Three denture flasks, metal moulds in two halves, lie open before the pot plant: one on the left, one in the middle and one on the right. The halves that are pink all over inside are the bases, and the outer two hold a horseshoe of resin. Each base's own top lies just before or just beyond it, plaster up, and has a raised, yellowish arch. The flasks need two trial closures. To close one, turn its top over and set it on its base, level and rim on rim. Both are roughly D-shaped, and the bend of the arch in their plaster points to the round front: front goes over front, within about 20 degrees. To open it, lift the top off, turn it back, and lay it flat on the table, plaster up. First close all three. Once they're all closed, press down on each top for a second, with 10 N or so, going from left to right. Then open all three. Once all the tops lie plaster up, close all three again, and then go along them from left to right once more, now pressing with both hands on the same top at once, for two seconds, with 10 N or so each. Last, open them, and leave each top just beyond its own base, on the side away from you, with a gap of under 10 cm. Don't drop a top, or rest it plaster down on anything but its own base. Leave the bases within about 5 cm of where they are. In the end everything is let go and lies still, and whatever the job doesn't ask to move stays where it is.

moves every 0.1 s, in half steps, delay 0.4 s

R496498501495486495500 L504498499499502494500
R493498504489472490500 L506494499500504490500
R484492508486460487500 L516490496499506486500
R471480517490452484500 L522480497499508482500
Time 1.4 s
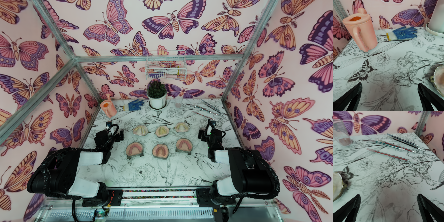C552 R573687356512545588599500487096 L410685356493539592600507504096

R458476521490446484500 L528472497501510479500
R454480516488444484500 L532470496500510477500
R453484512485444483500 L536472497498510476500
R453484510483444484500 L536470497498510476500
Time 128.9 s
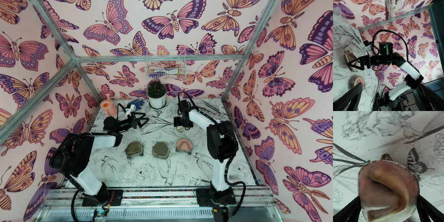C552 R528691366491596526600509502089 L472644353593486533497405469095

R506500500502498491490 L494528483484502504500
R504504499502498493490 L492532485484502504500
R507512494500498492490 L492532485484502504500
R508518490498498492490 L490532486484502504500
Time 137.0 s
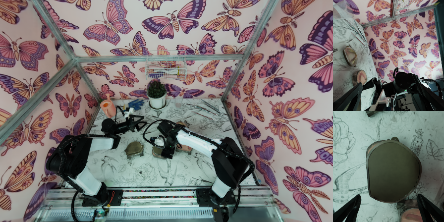C552 R500687319477597504518500598095 L469648350594490532498403475095

R470484520505504505500
R472480519505504503500
R469482518505504503500
R475484515502506501500
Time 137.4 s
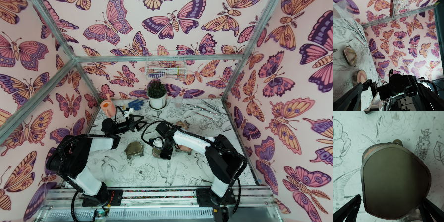C552 R497692320477597503517501599095 L469648350594490532498403475095

R482488511502506500500
R484488510502506500500
R482490511
R484490510
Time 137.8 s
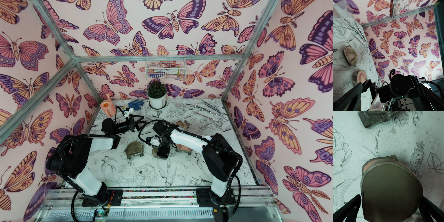C552 R493690321476597504517500599095 L469648350594490533498403475095

R490490511
R494490510
R499490511
R499490511
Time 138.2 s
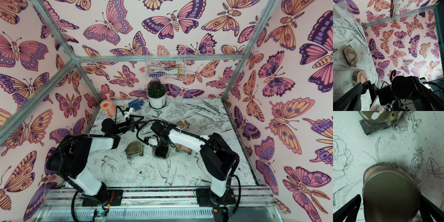C552 R490690322475597504517500599095 L469648350594490533498403475095

R499490511
R499490511
R500492508
R501496506
hold
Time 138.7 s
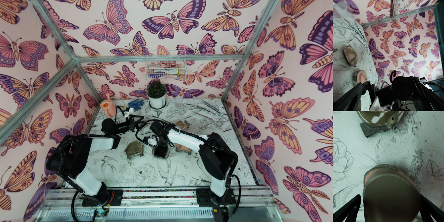C552 R489690322475597504517501599095 L469648350594490533498403475095

hold
hold
hold
hold
